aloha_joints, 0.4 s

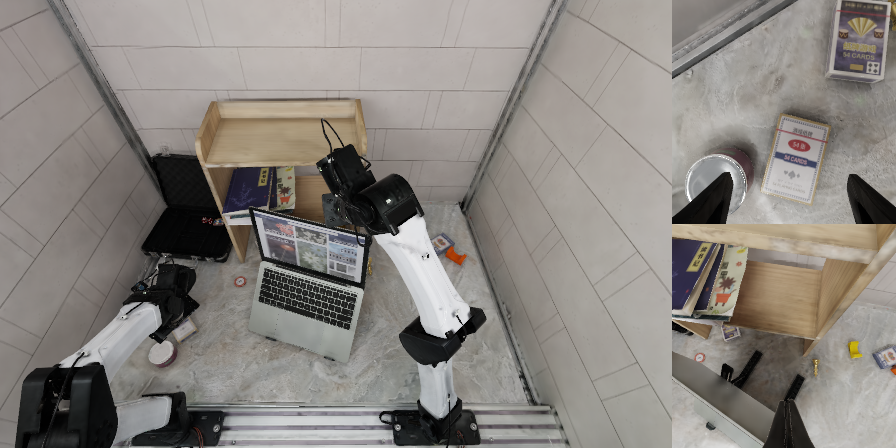R joints 39 111 153 -89 19 21, 360 -84 407, 69 13 -71, 19 -98 1, 0. L joints 4 72 40 -39 -24 -50, 246 382 83, 26 41 -87, 83 -55 -1, 79. Camera -120 -64 909, 65 -1 -76, 0 -100 0
[0.064, 1.262, 0.692, -0.680, -0.411, -0.876, 0.86, 0.688, 1.946, 2.662, -1.560, 0.330, 0.361, 0.00]

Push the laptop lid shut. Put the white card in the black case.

[0.094, 1.263, 0.624, -0.552, -0.366, -0.734, 0.85, 0.674, 1.952, 2.636, -1.558, 0.313, 0.367, 0.00]
